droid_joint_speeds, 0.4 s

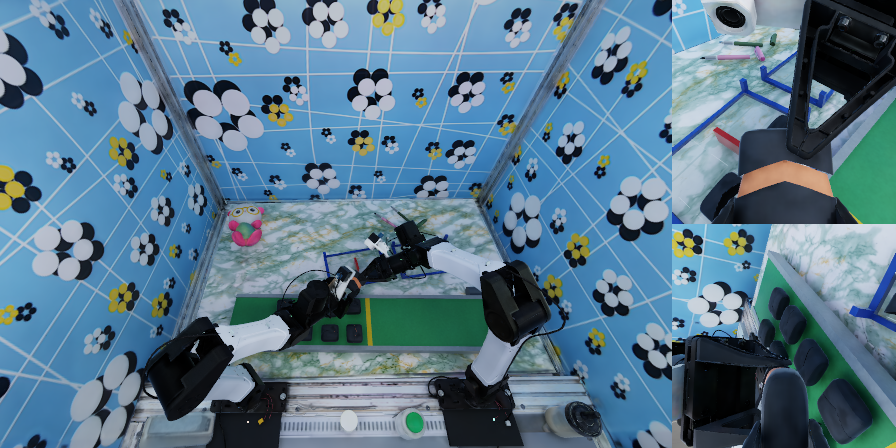R joints 24 103 67 -30 -63 11, 289 -19 147, -18 89 -41, 33 -34 -88, 24. L joints -46 77 26 30 -1 0, 265 24 132, 64 -67 -39, -72 -69 0, 52. Camera -112 64 893, 63 0 -77, -1 -100 -1

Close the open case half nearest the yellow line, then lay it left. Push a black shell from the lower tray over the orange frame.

[-0.01, 0.01, 0.01, -0.01, 0.00, -0.01, 0.88, 0.00, 0.29, -0.11, 0.66, -0.02, 0.01, 0.59]
